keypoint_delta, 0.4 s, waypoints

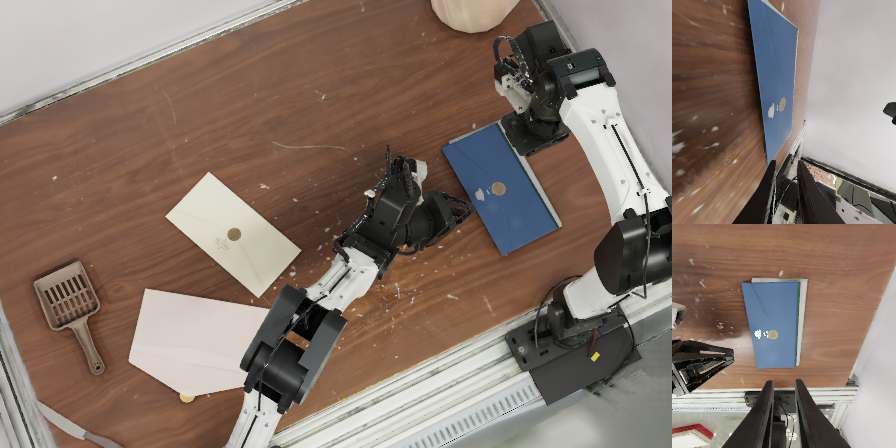R 308 1230 508, 0 100 1, 90 0 44, 23. L 218 1334 427, 83 44 33, 40 -90 20, 23. Camera 1398, 0 96 29, 100 0 0

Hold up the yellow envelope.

R500499500496501499504501503 L492481496503496498499504498
